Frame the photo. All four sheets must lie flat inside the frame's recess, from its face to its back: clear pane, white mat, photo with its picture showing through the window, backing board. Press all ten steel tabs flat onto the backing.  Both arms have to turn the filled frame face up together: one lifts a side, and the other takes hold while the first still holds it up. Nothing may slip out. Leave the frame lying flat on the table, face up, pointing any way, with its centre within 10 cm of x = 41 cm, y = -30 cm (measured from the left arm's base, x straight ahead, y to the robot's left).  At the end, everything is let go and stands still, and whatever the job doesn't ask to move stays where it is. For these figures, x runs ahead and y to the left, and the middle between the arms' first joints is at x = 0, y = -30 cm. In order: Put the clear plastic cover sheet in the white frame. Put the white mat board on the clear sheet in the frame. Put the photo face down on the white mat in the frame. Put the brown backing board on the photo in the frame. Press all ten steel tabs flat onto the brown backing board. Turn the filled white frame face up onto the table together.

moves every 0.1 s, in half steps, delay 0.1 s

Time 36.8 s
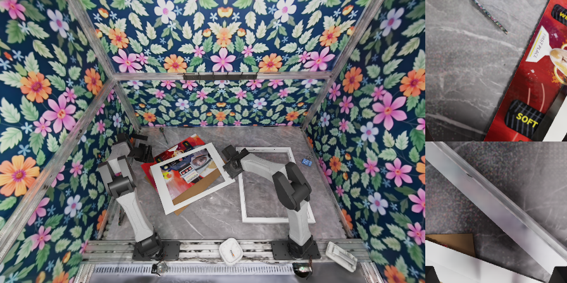C552 R519720366500592539561531427036 L404722392543578546588476459049

R487476493500502508500 L494492507
R487476493500502508500 L497494504
R487476493500502508500
R487476493500502508500
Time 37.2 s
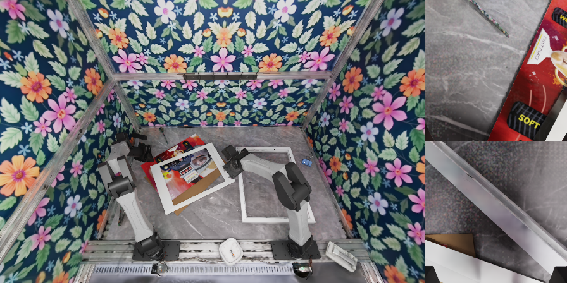C552 R519720366500592539561531427036 L403721393542577547588477458049

R487476493500502508500
R487476493500502508500
R487460493500502508500
R487444493500502508500
R487428493502502509500
R484412499504500511500
R478412508507500514500
R472412515513500517500
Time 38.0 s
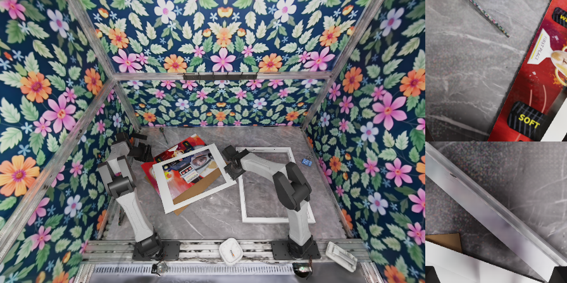C552 R522720363504594533561524424036 L403721393542577547588477458049

R466410524516500520500
R467412522516500520500
R467412522516500520500
R467412522517500518500
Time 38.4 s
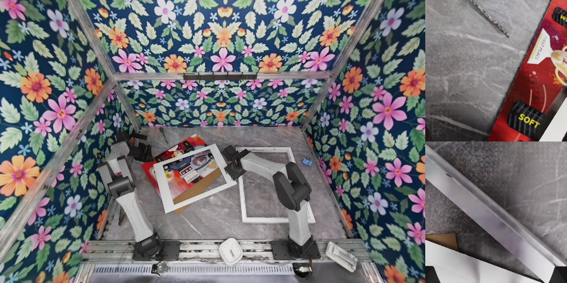C552 R522720362504594532561523424036 L403721393542577548588477458049

R469416522515498517500
R476432516511500515500
R485460505506500509500
R495490497
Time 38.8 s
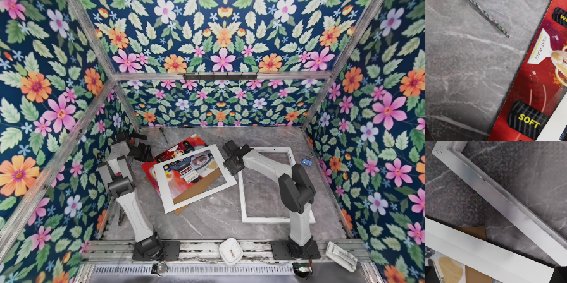C552 R519709366498592540559533426036 L403721393542577548588477458049

R499506494
R501508496
R500508498
R500508498
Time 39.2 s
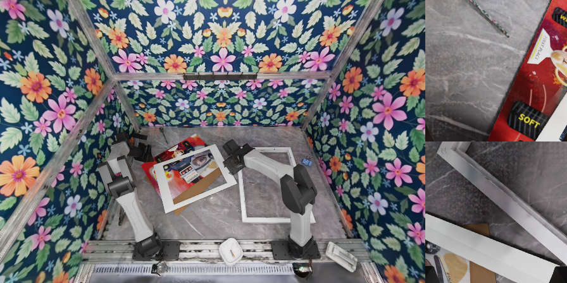C552 R519708366497592540558534426036 L403721393542577548588477458049

R500508498
R500508498
R500508498
R500508498
R502508498
R500506498
R504510482498504502500 L520496512500502498500
R505510464497508504500 L540494525499504496500
R511514437495514505500 L554494536499504494500
R511504418496518507500 L571502543498506491500
R508498422501520513500 L560524525494504491500
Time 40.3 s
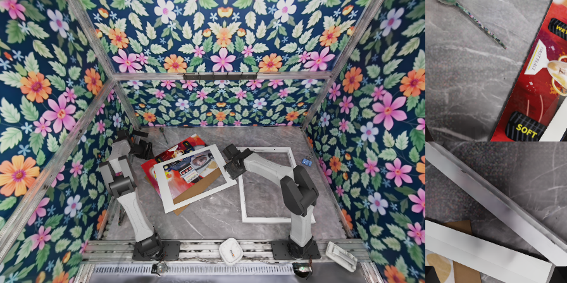C552 R520712359499593536556530423036 L406718397542576550588479457049

R507504428501522513500 L538540506490500490500
R509520455500518508500 L517542497491498492500
R509532477501512504500 L509540494491498494500
R507532495504508503500 L510538490491498494500
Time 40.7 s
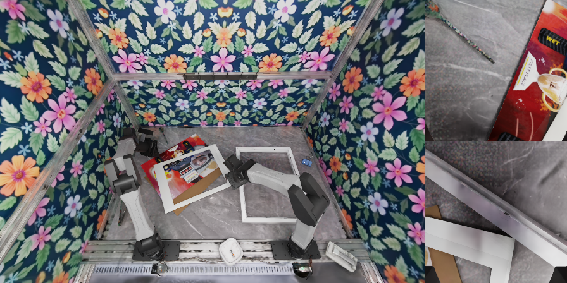C552 R520714349497593536548533418036 L412719401545575549586478455049

R509534496 L511538488489500494500
R509534494 L513538488489500494500
R512536492 L513538486489500496500
R512534490 L511534486491500496500
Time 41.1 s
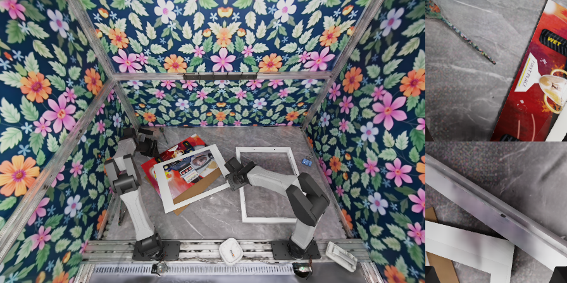C552 R520717349495592538545536418036 L412719401545574549586478455049

R512532490497500493500 L511532488491500496500
R512528490497500493500 L509530488491498496500
R512526492497500493500 L507526487493498496500
R512524492497500495500 L504516491
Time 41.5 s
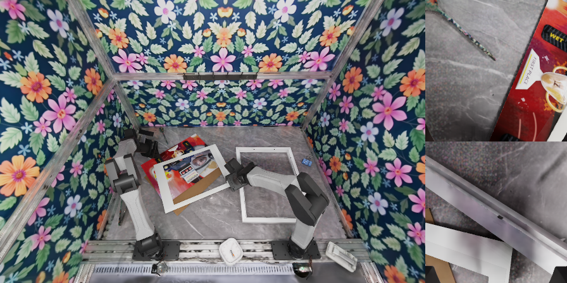C552 R520718349495592538544536418036 L412722400546575548586475456049

R512524492497500495500 L503508495
R512520492 L503508495
R507512497 L503508495
R504508499 L503508495
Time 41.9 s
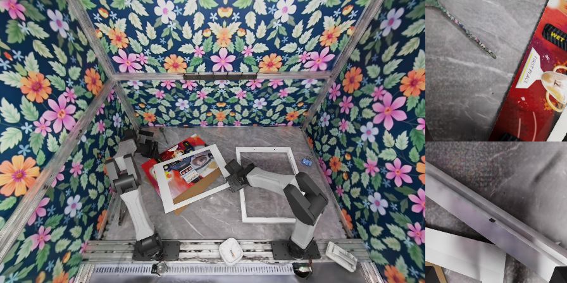C552 R520721348496593537545535418036 L412722400546575548587474457049

R504508499 L503508495
R504508499 L503508495
R504508499 L503508495
R504508499 L503508495
R504508499 L503508495
R504508499 L503508495
R504508499 L503508495
R504508499 L503508495
R504508499 L503508495
R501508515501496494500 L502508488
R495510532504492493500 L504506480
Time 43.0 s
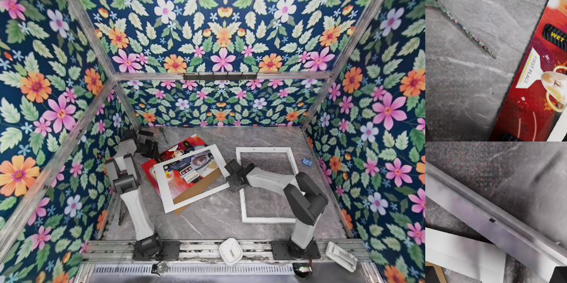C552 R520721348496593537545535418036 L412722400546575548587475457049

R488508559507486487500 L510506463496498501500
R483508582509482486500 L517506446492498500500
R478508606515480487500 L523506427488496500500
R476506628522484490500 L527504418487492501500
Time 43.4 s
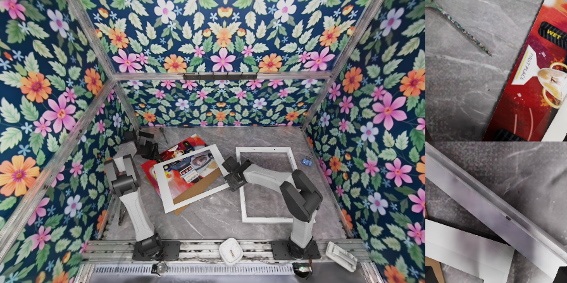C552 R519721349498594533557528423037 L413722397545574550587477456050

R500500500500500500500 L500500500500500500500
R500500500500500500500 L500500500
R511500488502508502500 L498500510
R513500488502508502500 L501500504
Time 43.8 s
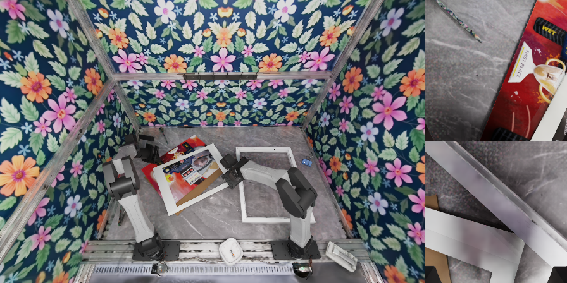C552 R518721351497595532562527426035 L415722392545575549587475458049

R513500488 L499500504
R510500490 L499500504
R510500490 L499500504
R510502490 L501500504
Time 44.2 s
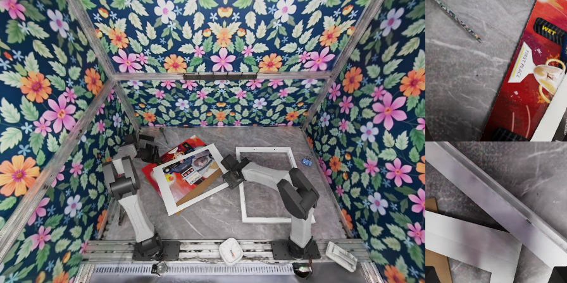C552 R518721351497594534559529424036 L415722392545575549587475458049

R508500489 L499502504
R508500491 L499500504
R506500493 L501500504
R503500496 L499502504
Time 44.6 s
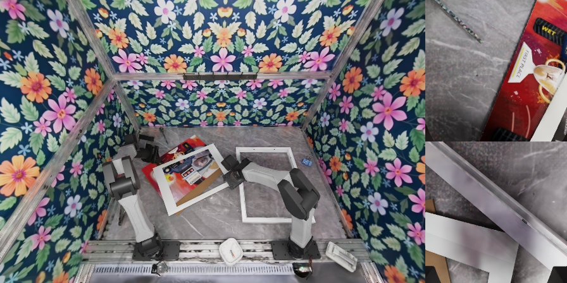C552 R518721351497594533558529424035 L415722392546575549587475458049

L499502504
R503494495 L501500504
R506490493 L499500504
R503490495 L499502504
R498490502 L499502504
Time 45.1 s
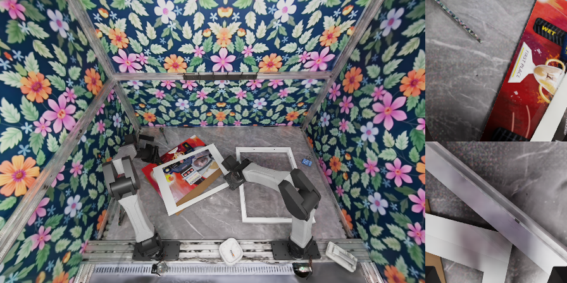C552 R519721349498595532559527424035 L415722392546575549587475458049

R495490505 L499500504
R495490505 L499502504
R495490505 L501502504
R495490505 L499500504
R495490505 L499500504
R495490505 L501502504
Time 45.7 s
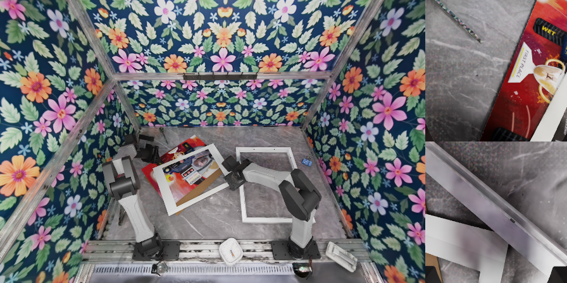C552 R520721349499595532559526424035 L415722392546574549587475458049

R494490507 L499500504
R494492507 L499500504
R492492507 L501502504
R494492507 L501502504
R494492507 L499502504
R494486511508516510500 L500506502499500504500
R494482517517530518500 L498510502495500505500
R493484523515526515500 L500510498495500505500
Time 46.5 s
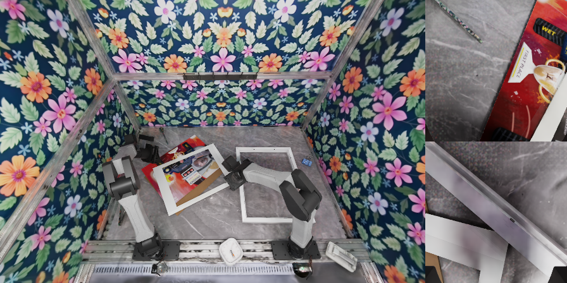C552 R519720349497594534558529424035 L415722392546574549587475458049

R497496524507518506500 L501510494497498505500
R493504533504508499500 L505510487497498505500
R487504544505502497500 L507512477495498505500
R477504561505496495500 L510512469493498505500
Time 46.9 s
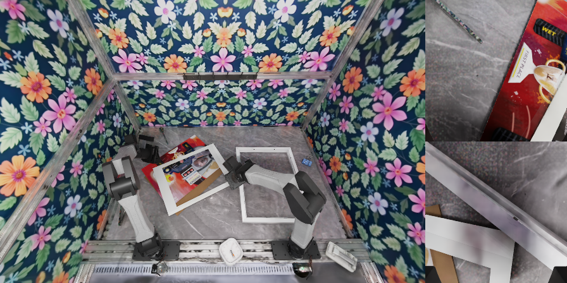C552 R519717351496592539552535422035 L415722392545574550587475458049

R476508567506492493500 L514510460491498504500
R483514570506488489500 L518512451489496504500
R492516576507486487500 L520512445487496503500
R498516579507486485500 L522512443485494503500
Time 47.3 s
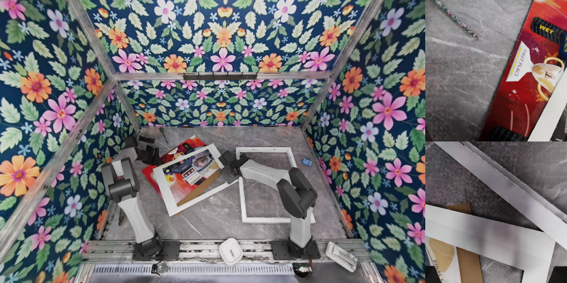C552 R514716359495590543557538427035 L415723389544574552588478457049

R499516582507484485500 L524510442485494501500
R500516578507482485500 L525510440485494501500
R503518574507482485500 L527510440485494501500
R511520566510480484500 L526510432484490501500
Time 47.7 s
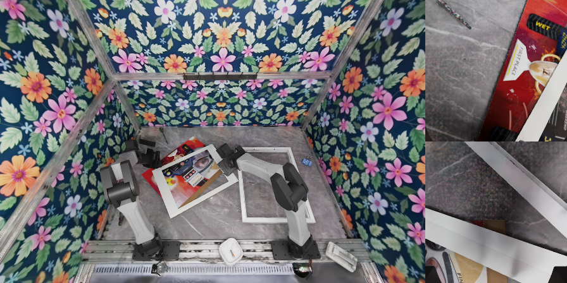C552 R512715370496588547565538434035 L417723384542575552589479459050

R518522561510478484500 L528510424482486500500
R520522559511476484500 L530510414478484499500
R518520563513476484500 L530508412478482499500
R516518562515476485500 L533508411477480501500
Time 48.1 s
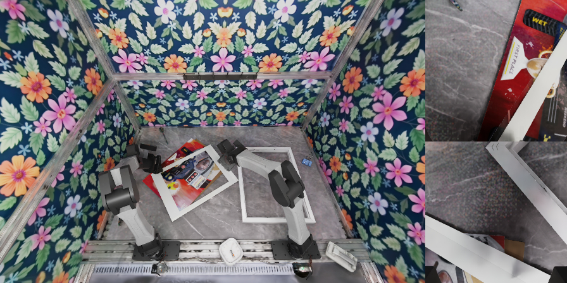C552 R513715377496586551574537445035 L420723375538577551591479463050

R512520562515474485500 L535508409478480499500
R510520559515474485500 L539508410478478499500
R509522557515476485500 L539508412478478497500
R507522553511476488500 L542508415480476498500
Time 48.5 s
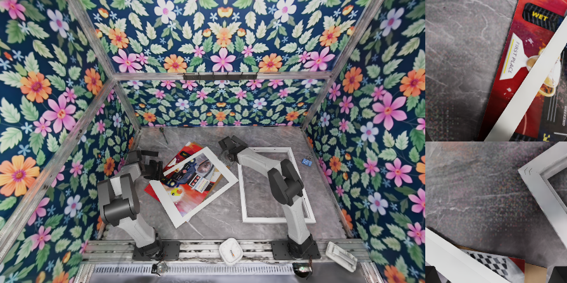C552 R514715384493581559583537459035 L423723364533580550594479472050

R506522550506476491500 L543506421482474496500
R506522542503482495500 L535506440485480495500
R502522531500490498500 L523506460487486493500
R498524520498494502500 L518506473489492494500
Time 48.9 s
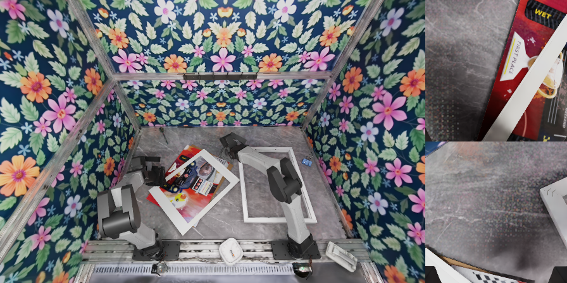C552 R515714390491578562589534469035 L427723355527582550596479482050

R495524515 L515506475489496496500
R495524515 L515506475491498496500
R495524515 L515506477491498496500
R498522512 L515506479491498496500
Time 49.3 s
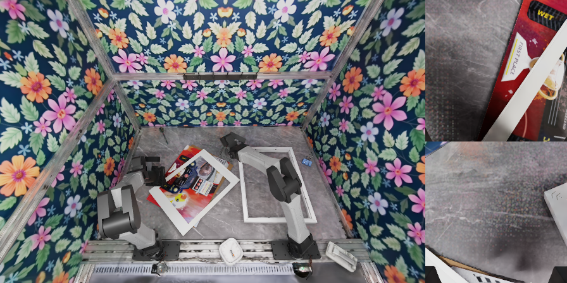C552 R515715390490578561589534471035 L427723355527583549596478485050

R500512508 L511506484493498496500
R499500506 L511506486495500497500
R497494505 L511504488495500495500
R497496504 L508504489
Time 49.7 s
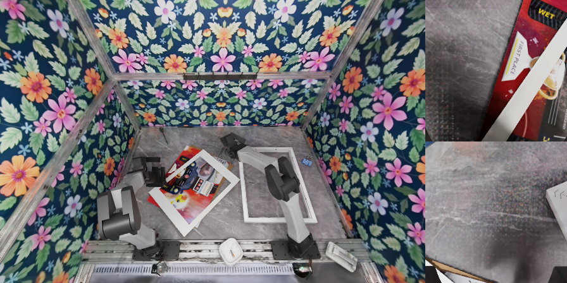C552 R515718391489579560589535471035 L428723354526584548597478486050

L508506491
L508504491
L508504491
L508504491
L508504493
L508504493
L508504493
L508504493
L508504493
L508504493
R500482498 L503492496
R500464498 L498480500
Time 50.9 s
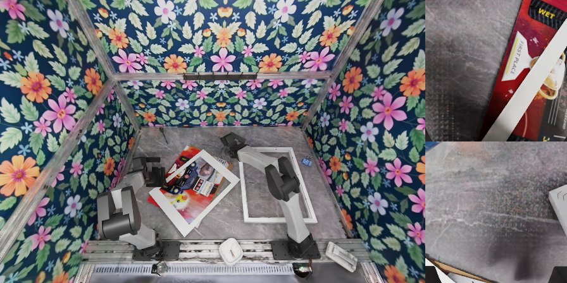C552 R515717392489579561589535471035 L428723353526584548597478486050

R500448500 L493460503
R497434504 L489442516
R488428481505502503492 L496430560519506508489
R478426459505502503492 L500418606536510516489
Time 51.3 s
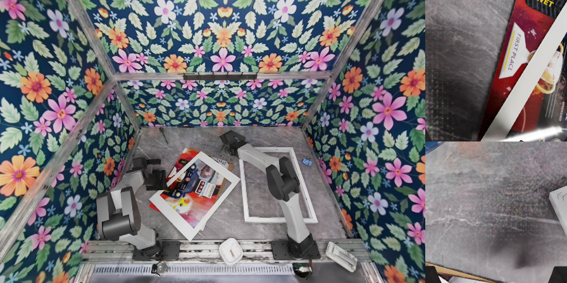C552 R515714392490580559589533470033 L431723346530588536595471489046

R470436416502506502488 L526420650543518519489
R457444383500508500494 L545436669540522523493
R464462358497510495489 L561454670538520524486
R477480354493514492494 L569458661536516524493
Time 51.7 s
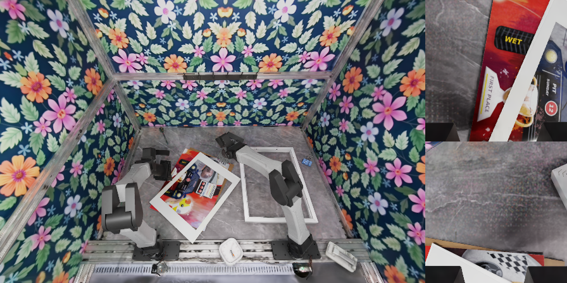C552 R509708380489581558590533470014 L441718360532586540594476476025

R499488359496518489488 L577456653539514520485
R510486365500520490494 L583452652541512519495
R519484367504520489500 L593452642542512515485
R525484368509518488500 L603452634542512513495
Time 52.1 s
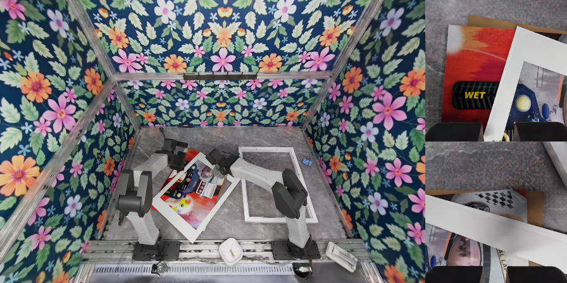C552 R505708356497585553591524466000 L458719376531585543591485462002

R531498400507516487500 L611452623541510510500
R532512433507514487500 L619452617542510507500
R529508469506512491500 L593462601538506506500
R531500486506510493500 L568472586532502505500
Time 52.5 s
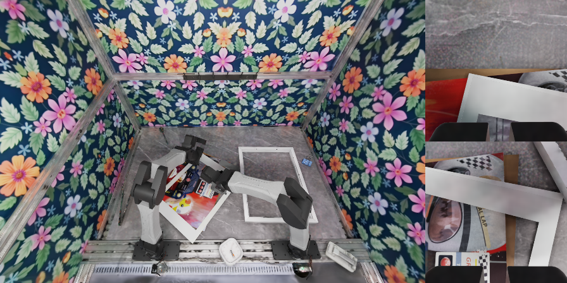C552 R506710340504585553591518463000 L479720386533582547587492452000

R524492493505508497500 L527482575526498503500
R522494492505506497500 L505486573526494503500
R522494490505504497500 L497484565524496503500
R522494490503502496500 L494484558520496502500
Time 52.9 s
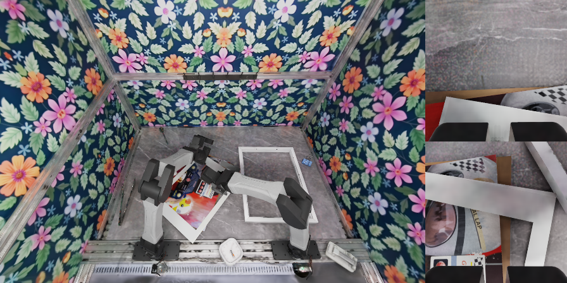C552 R507711340507584554590518460000 L486722389534580550587495450000

R514490493 L493484552518498504500
R505486497 L493484552518498504500
R503490496 L493484552518498504500
R503498496 L493484552518498504500
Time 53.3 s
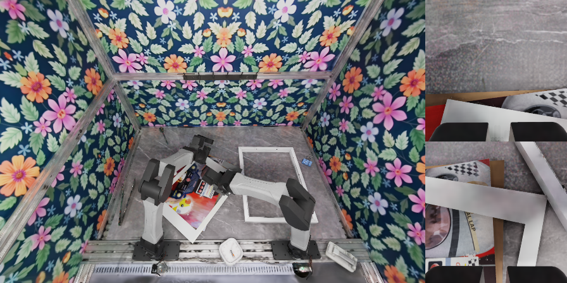C552 R509709339508583555590518460000 L486722390534579551587495450000

R501504496 L491484541513498505500
R500504498 L492484539513498505500
L492484539513498505500
L492484531512500502500
